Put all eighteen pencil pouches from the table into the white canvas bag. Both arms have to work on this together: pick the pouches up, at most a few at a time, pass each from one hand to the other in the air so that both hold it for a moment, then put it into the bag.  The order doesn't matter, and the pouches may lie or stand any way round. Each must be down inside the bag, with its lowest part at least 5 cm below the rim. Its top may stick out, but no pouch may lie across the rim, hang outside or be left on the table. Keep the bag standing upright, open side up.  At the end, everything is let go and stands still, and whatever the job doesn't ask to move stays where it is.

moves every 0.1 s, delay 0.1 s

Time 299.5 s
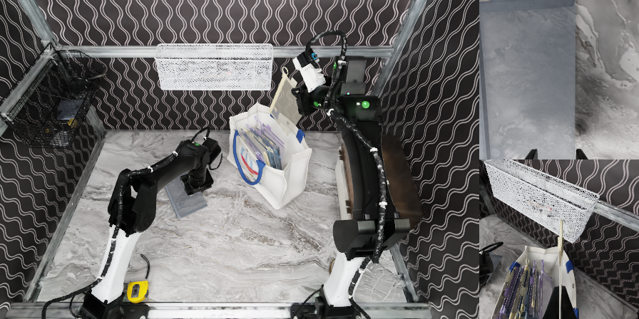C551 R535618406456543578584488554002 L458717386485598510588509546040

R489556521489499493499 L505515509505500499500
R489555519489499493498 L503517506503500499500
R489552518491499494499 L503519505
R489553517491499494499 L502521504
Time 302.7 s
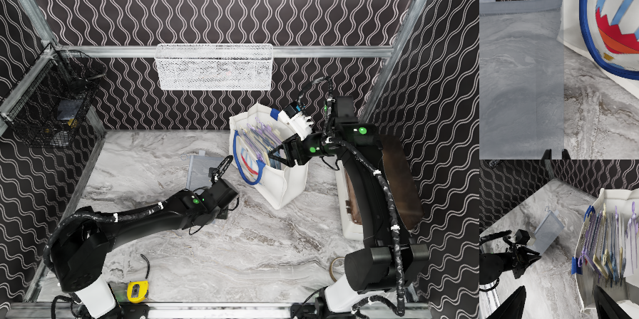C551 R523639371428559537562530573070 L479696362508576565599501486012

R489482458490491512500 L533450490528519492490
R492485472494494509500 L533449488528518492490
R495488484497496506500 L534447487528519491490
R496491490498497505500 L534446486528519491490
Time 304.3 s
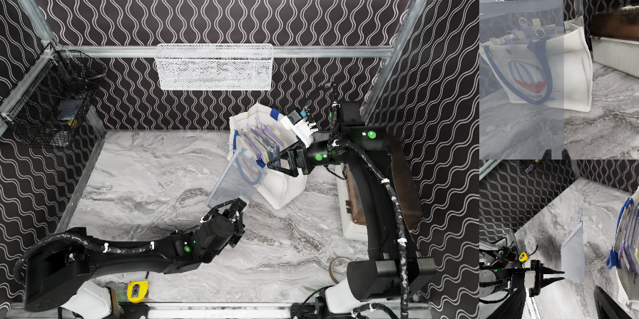C551 R520634359418552524550544574070 L498684348548537580579521443011

L510463494507505489490
L509464495506504489490
L508465495505504489490
L508466495505503489490
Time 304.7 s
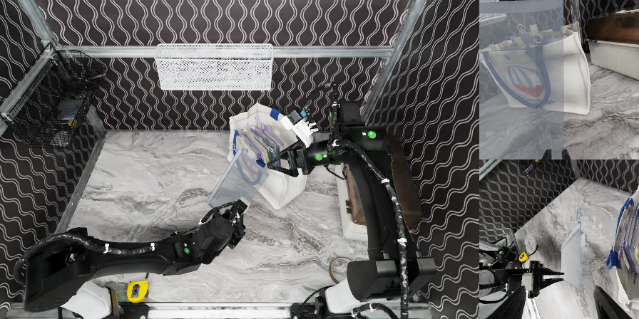C551 R520634359418552524550544574070 L499683348549535580578523442011

L508466495505503489490
L507470496504503490490
L505480497503502493490
L503491499501501497490
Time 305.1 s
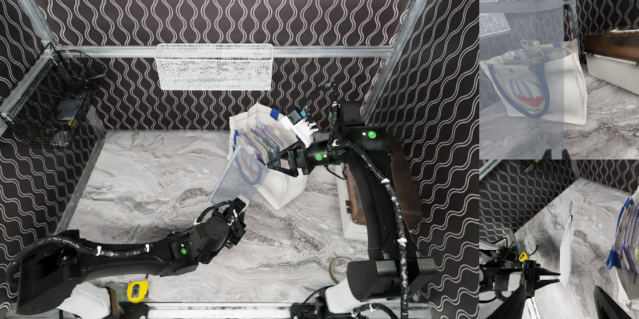C551 R520634359418552524550544574070 L500676347553528580579519441011

L502499500
hold
hold
hold
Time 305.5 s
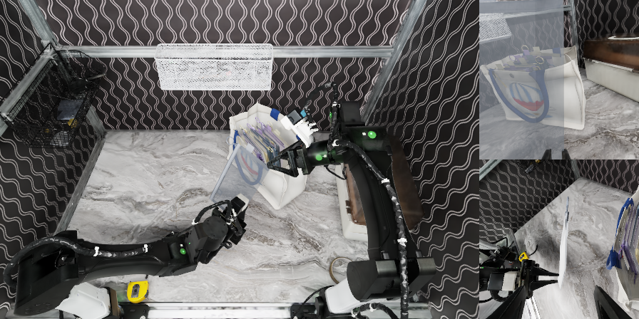C551 R520634359418552524550544574070 L501674347555526580578517440011

R488508504
R476516508
R467523510
R463523514
R465521518501503499500
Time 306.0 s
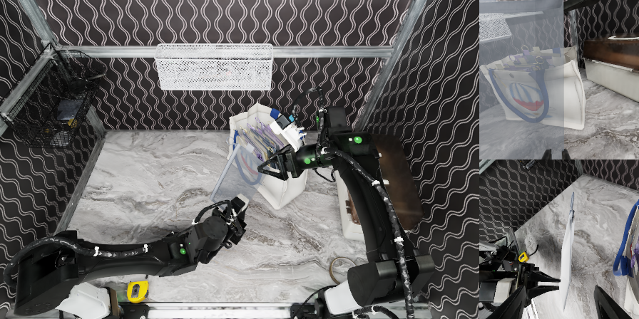C551 R513639359418553521549545575070 L501674347555526580578517440011

R465519520502504500500
R476512517502504500460
R487507514501504500460 L500502500
R496503512500504500460 L500502500
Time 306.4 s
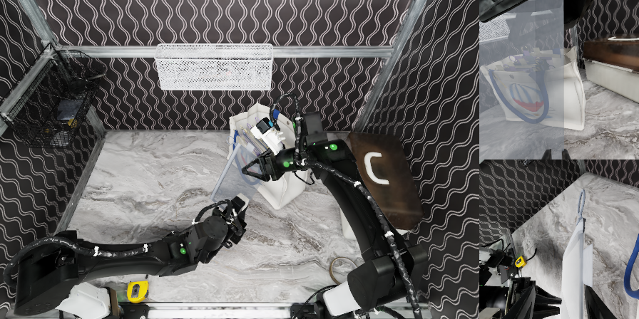C551 R503644362418553522549544576041 L501674347555526580578517440011

R498505509499503499469 L500502500
R497505506499502500479 L500502500
R495505502 L500503500
R496505502 L500503499
